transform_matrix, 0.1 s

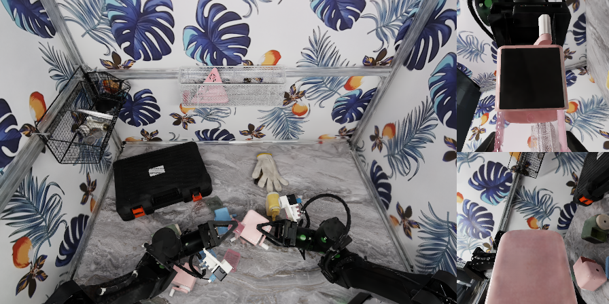R 202 -39 225, 22 97 7, 34 -1 -94, 54. L 209 39 228, 34 -94 10, 34 2 -94, 54. Camera -96 56 872, 67 -1 -74, -2 -100 0
right matrix: 0.915 0.340 0.219 0.202 -0.231 -0.006 0.973 -0.039 0.332 -0.941 0.073 0.225; gripper: 0.054
left matrix: -0.878 0.341 0.336 0.209 -0.350 0.022 -0.937 0.039 -0.327 -0.940 0.100 0.228; gripper: 0.054

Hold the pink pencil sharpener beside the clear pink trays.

right matrix: 0.919 0.349 0.184 0.198 -0.199 0.007 0.980 -0.037 0.341 -0.937 0.076 0.226; gripper: 0.013
left matrix: -0.888 0.338 0.310 0.201 -0.318 0.033 -0.948 0.028 -0.331 -0.940 0.078 0.227; gripper: 0.013
